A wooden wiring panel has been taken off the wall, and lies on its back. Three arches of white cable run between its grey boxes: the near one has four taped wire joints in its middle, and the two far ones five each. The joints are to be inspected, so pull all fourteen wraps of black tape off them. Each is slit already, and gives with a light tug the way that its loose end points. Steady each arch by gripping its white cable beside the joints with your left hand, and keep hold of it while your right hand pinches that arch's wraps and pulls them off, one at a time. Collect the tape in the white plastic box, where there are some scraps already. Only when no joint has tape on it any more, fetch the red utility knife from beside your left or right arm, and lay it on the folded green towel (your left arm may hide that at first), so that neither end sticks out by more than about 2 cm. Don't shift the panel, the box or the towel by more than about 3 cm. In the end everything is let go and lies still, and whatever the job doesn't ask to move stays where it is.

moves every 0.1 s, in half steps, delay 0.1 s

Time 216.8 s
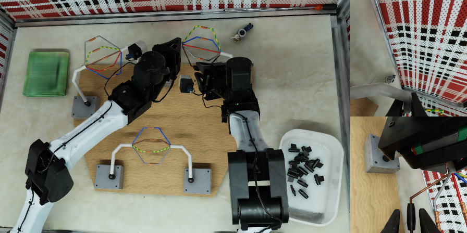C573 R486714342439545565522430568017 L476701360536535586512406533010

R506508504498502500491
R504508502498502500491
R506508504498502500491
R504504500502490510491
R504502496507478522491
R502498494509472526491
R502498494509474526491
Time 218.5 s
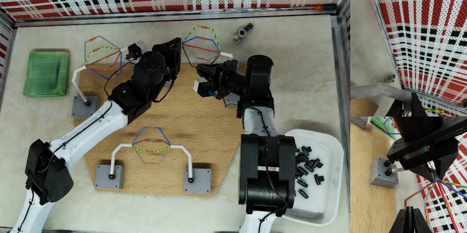C573 R488710340417522552523429567010 L476701360536535586512406533010

R497500484
R500496490
R502496494
R502496496
R502494498
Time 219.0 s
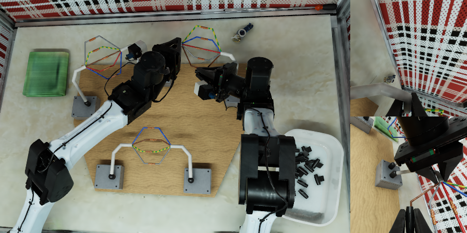C573 R487711338416522549522431569010 L476701360536535586512406533010

R500492500
R500492500
R500494500
R500496500
hold
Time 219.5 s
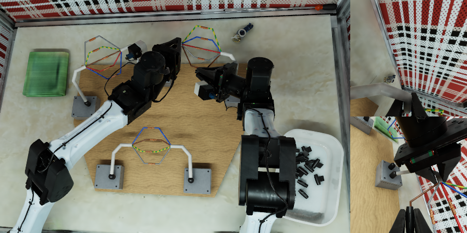C573 R488710338416522549522431569010 L476701360536535586512406533010

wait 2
R513490483500504498491
R524480465498508494491
R544480448493516488491
R555484443491520482491
R559498443485524481491
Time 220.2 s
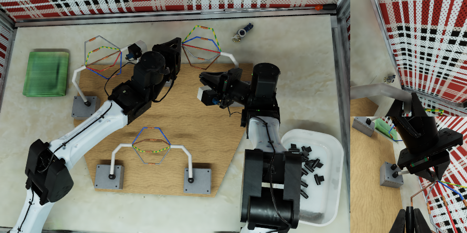C573 R492705331418524553524432569010 L476701360536535586512406533010

R563516441481526479491 L500496500500500500540
R565528439477526477491 L500492500500500500540
R567532439477524477491 L498492498498500502537
R569532441477524477491 L496508494492500506510
R569534437477524477491 L494516492490500508505
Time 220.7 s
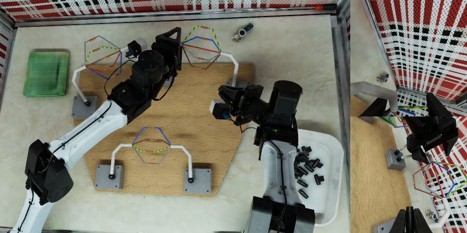C573 R505703319432537563529435571010 L476696361538530588508405529055

R567534435477522477491 L494522492488500509500
R567534435475522477491 L494522492488500509500
R567534435475522479491 L494522492488500509500
R567536433475520479491 L494524492488500509500
R565536429475520479491 L494524492488500509500
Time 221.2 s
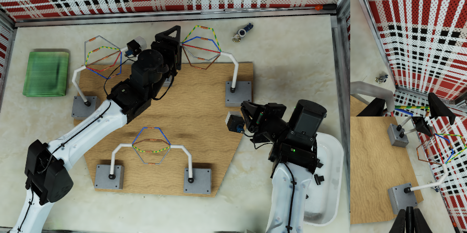C573 R519704308448552568534439572010 L476695361537530588508405529058

R565534429475520479491 L496526492488500509500
R563534429473518481491 L496526492490500508500
R563536429473518481491 L489516480490500506500
R563536429473518481491 L485506469492500506500
R563534429475518479491 L480494459492500504500
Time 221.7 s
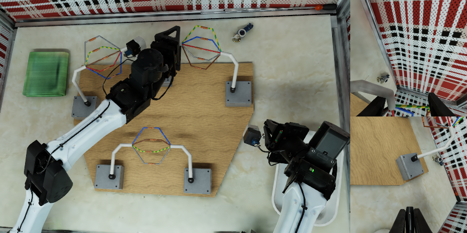C573 R533706295466565568540444573010 L475695360537532587510405530058

R561536427475518479491 L476484449494502504500
R559542427473518481491 L473480437496502504500
R557546427471516481491 L475484429496502506500
R553554429471516483491 L467494429501512512500
R551560432473516481491 L455508434503520520500
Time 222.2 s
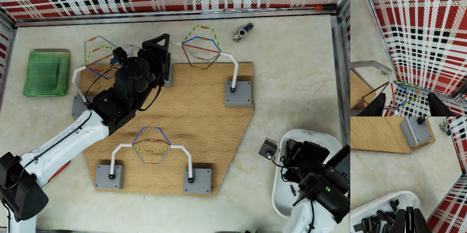C573 R546710282485576564546448572010 L469686349537534586513406532058

R545568432473514483491 L443530439503528530500
R545570436473514483491 L441538445506532534500
R547566444477512483491 L436542453508534534500
R548566448479510483491 L432546455508534534500
R542560458481508487491 L436546453508536534500
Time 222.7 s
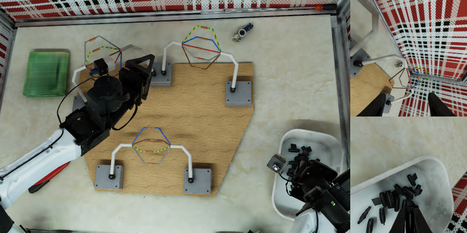C573 R554721270499585553553455572010 L457687335545539580532409526058

R534554464483504489491 L440546449508538534500
R527542475486502491491 L439548447508538534500
R523536479488500491491 L437550447506538534500
R515530485490498494516 L437554447506538534500
R511526487492498496516 L437556447504540534500
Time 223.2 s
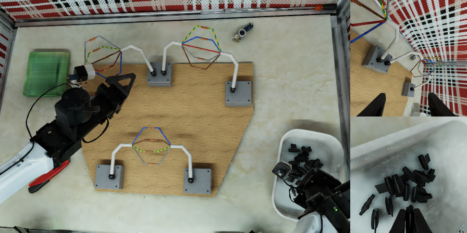C573 R559728264506588547554457572011 L443691326553544573552416513058

R508522492494498498513 L435564441502540536500
R504520494494496498500 L433568439500540538500
R502510494494496500500 L433570435500540538500
R500500494494496500500 L433572435500540538500
R496472494494496500500 L433574433498540538500
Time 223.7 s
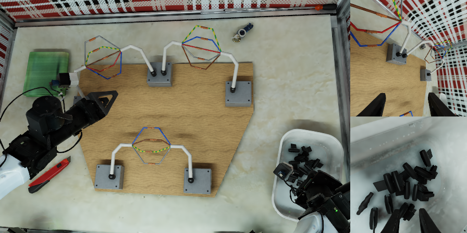C573 R560730263508588547554457572024 L429695316558550564568427496058

R492444496494496498500 L433574431498540538500
R490424502494496496500 L433574429496540536500
R482422503494498498500 L430574427496540536500
R474444497490498506500 L430576425494540536500
R474458493490500508500 L432576423494540536500
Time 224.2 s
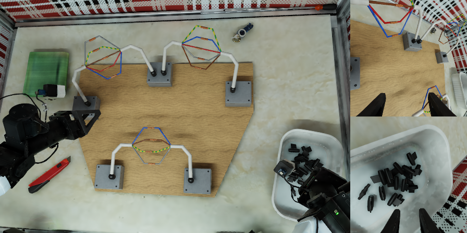C573 R560717265511587548551454572024 L414700307558559556579442479058

R482472493490500508500 L432576421494540536500
R486476495492500506500 L432576421492542534500
R490484496492500506500 L432574419492542534500
R494488498494498504500 L432574419492542532500
R498492498494498502500 L434572415492542532500
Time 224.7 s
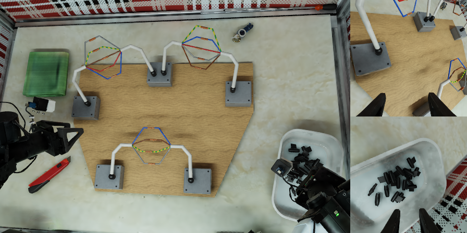C573 R557712264508588546553457573024 L399707298554569548584462461058

R500494500 L434570413489542531500
R502494502 L436568413489542531500
R504494502 L438568411489542531500
R504494502 L440566411489544529500
R504496502 L438564411489542529500
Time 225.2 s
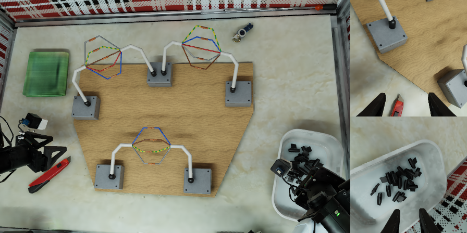C573 R556711264507589545554458573024 L384713288546579540581481444058

L438562413489542529500
L444560415487540527500
L460554426487534519500
L471550431485530515500
L477546437484524511500
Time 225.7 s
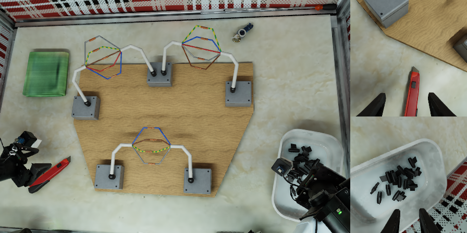C573 R556711264507589544554459574024 L371719278538586534571497429058

L479542441484520509500
L485538447484516507500
L492536448484514505500
L494534452484512503500
L494534452484510501500
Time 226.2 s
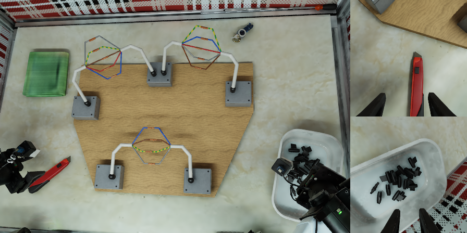C573 R556711264507590544554459574024 L365721274533589532563504422058

L496534454484508499500
L498534454482508497500
L500534454482508497500
L504532458482506497500
L510530459482504495500
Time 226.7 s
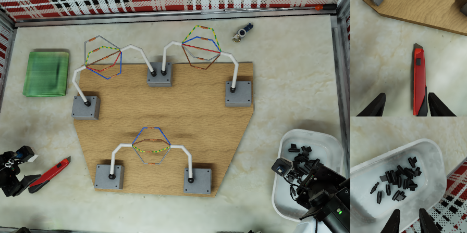C573 R556711264507590544553459574024 L362722273531590531559508420058

L512530461482502493500
L512528463482500491500
L512528465482500491500
L514528465482500491500
L513524469484500491500
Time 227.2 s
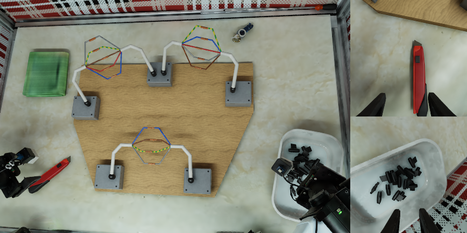C573 R556711264507590544553459574024 L361723271530590530558507419058

L509516480488500493500
L506508490494500494500
L504502498
hold
hold
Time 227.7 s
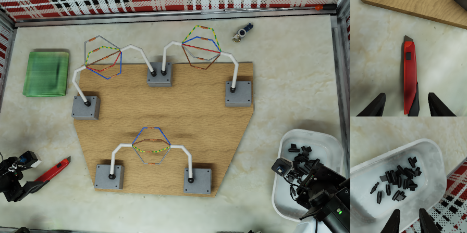C573 R556711264507590544553459574024 L362726268533591524558501418058

L504498502
hold
hold
hold
hold
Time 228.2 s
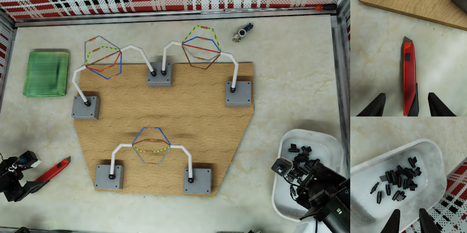C573 R556711264507590544553459574024 L363726268534591524558500418058

hold
L502518494500496502500
L502532490500492502500
L502532492500492502500
L496524504504494504500
L491520514506494506500
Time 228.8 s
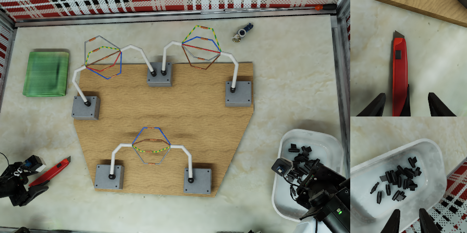C573 R556711264507590544553459574024 L364730264535591521559496419058

L491522512506496506500
L492522510504496506500
L492522510502496504500
L492520510502496504500
L492516510
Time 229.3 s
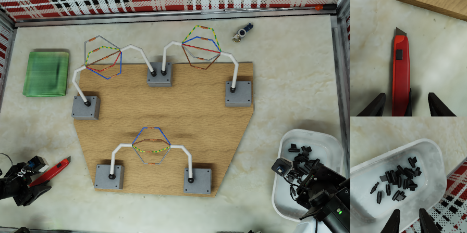C573 R556711264507590544553459574024 L364735265534591523560498420058

L492514510504498506500
L492516508502498506500
L494512506
L494508506
L492504506
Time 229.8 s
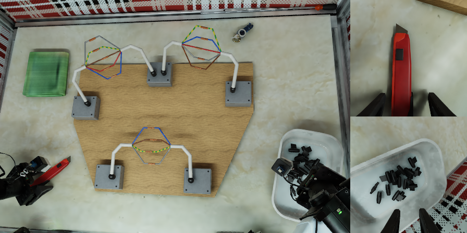C573 R556711264507589544553459574024 L364737265534591524560498420058

L492504506
L494504504
L494504504
L494504502
L496502500
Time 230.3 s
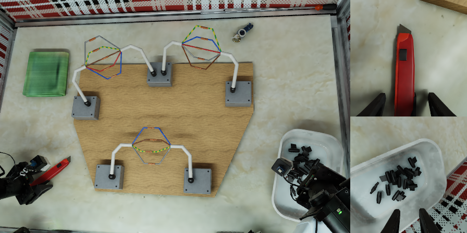C573 R556711264507589544553459574024 L363737266533591525561499421058

hold
hold
hold
L500500500502500500460
L500500500502500498460
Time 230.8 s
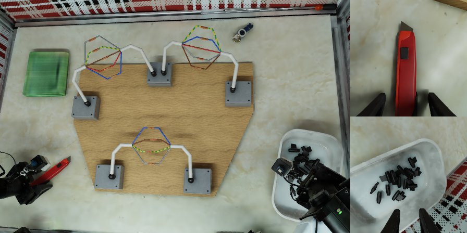C573 R556711264507589544553459574024 L363738266532592524561500421048

L500500500502500498462
L500498502502500498473
L502498502500502498473
L502498502500502498473
L502460504500500498490
L502422506502498500490
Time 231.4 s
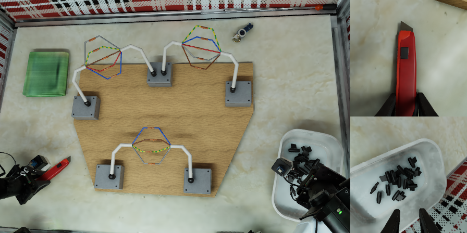C573 R556711264507589544553459574024 L363738266532592524561500421028

L498408532504484500490
L496416552502470500490
L499450562494458496490
L495468570492450496490
L488478583494446498490
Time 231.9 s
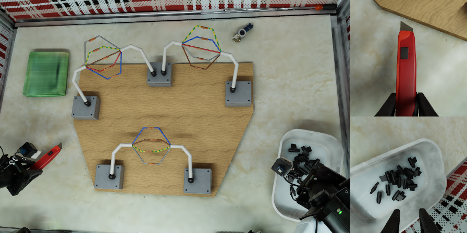C573 R556711264507589544553459574024 L363724274529591529569501428028

L483476597500446502490
L479476607502446504490
L477474611504446504490
L475476611506446504490
L475476611508446506490
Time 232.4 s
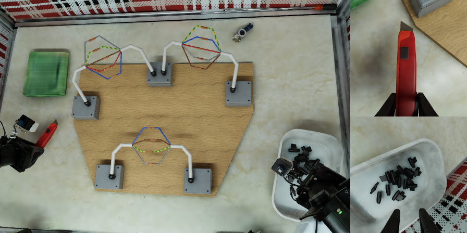C573 R556711264507589544553459574024 L363723289522592532586497450028

L477476609508446506490
L477476611508446506490
L477476611508448506490
L477476611508448506490
L477476609508448506490
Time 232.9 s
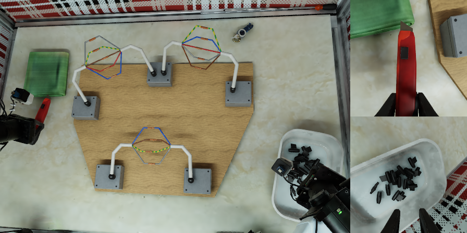C573 R556711264507589544553459574024 L362721308511593536597498476028

L477476609508448506490
L477478605506448506490
L479482601504448506490
L478486595502446504490
L478488593502446504490
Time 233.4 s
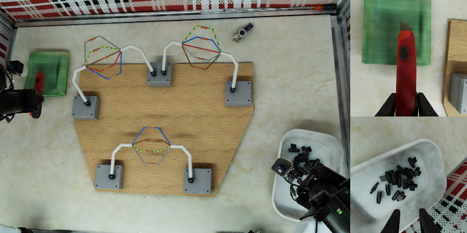C573 R556711264507589544553459574024 L361719328500592539600499503028

L476492589502444506490
L478494587500444506490
L480504581500442506490
L480512575500442506490
L480524547498452506490
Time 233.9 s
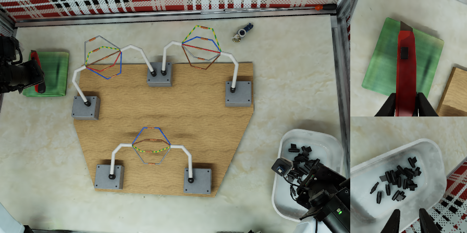C573 R556711264507589544553459574024 L359719348489592538595498532028

L481530523498466506490
L482532505498478508490
L484530505500486508490
L486532507502490508490
L488538509502492508490
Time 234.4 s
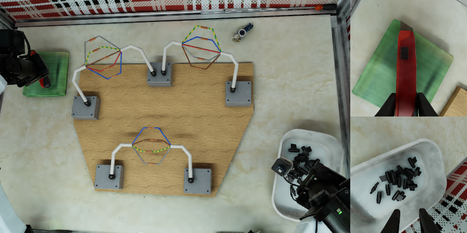C573 R556711264507589544553459574024 L358724351484593534589499546028

L488532511502492508490
L489522513504494508490
L489510513504494508490
L489506513504494508490
L488504511504494508490
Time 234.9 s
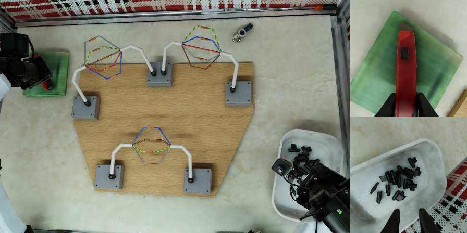C573 R556711264507589544553459574024 L358728351484593533588499547028

L488504511504494508490
L490504510504496508527
L494504506502498506527
L498502504500498504523
hold
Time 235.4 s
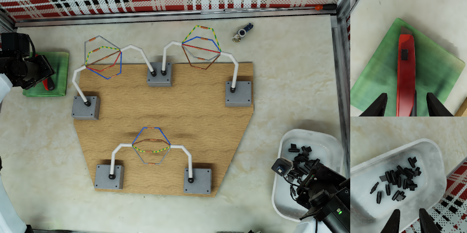C573 R556711264507589544553459574024 L357728352480592535587501549054

hold
hold
L500456500
L500420500
L500410500
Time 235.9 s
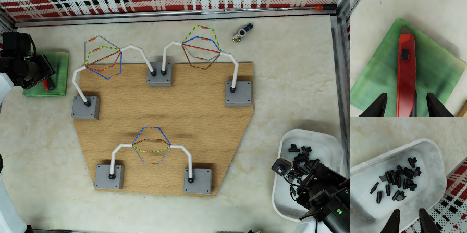C573 R556711264507589544553459574024 L357727353479591534587502549054

L500424492
L501450480494502498500
L501462478492502498500
L501474480494502498500
L501478488
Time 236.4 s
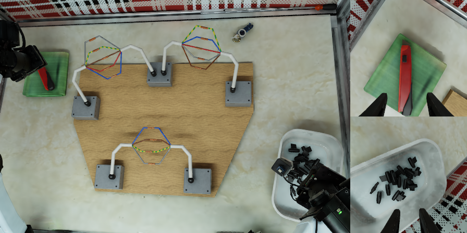C573 R556711264507589544553459574024 L357715354479591535587501549054

L501488488
L502488492
L502488494
L502488494
L500486496
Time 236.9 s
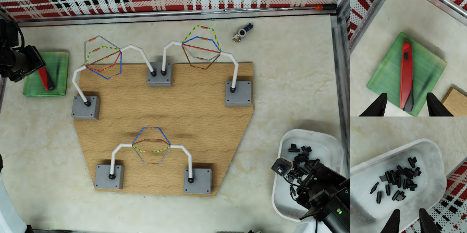C573 R556711264507589544553459574024 L357714353479592534587502549054

L502486498
L502486498
L502486500
L500486500
L500486502
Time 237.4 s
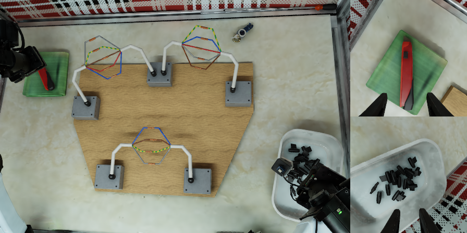C573 R556711264507589544553459574024 L357714352479592533587502549054

L500486500
L500492500
hold
hold
L500504500
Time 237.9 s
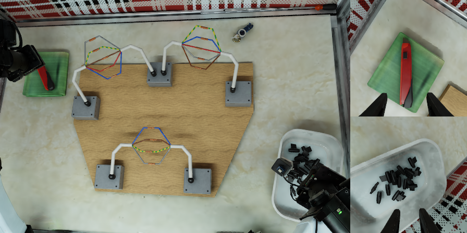C573 R556711264507589544553459574024 L357712353480592535588501548054

L500504500
L500504500
L498504500
L498504500
L500504500
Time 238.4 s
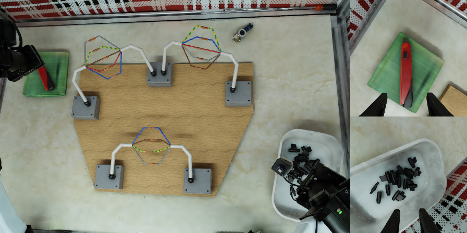C573 R556711264507589544553459574025 L357712353480592535588501548054

hold
hold
hold
hold
hold
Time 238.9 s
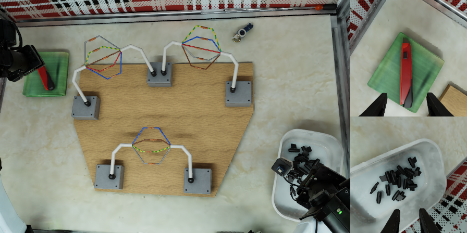C573 R556711264507589544553459574025 L357712353480592535588501548054

done
